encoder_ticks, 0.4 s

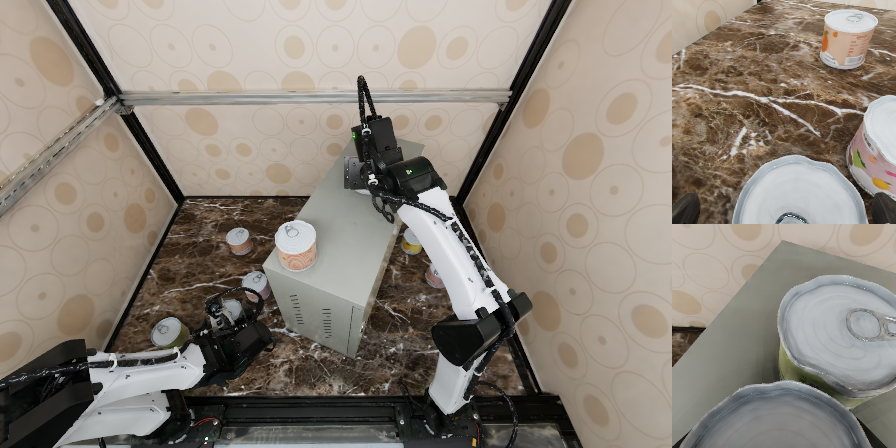R joints 26 105 126 -57 23 14, 458 -146 386, 84 0 -55, 0 -100 1, 75. L joints -54 75 19 -12 -65 -66, 239 237 69, 82 42 -40, 44 -90 -3, 97. Camera -57 -59 799, 64 -1 -77, -2 -100 0
2349,3238,3484,1396,2315,2212,75,1439,2906,2259,1912,1310,1303,97

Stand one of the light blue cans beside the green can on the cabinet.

2343,3236,3477,1402,2303,2207,98,1472,3007,2211,2151,1337,1384,98
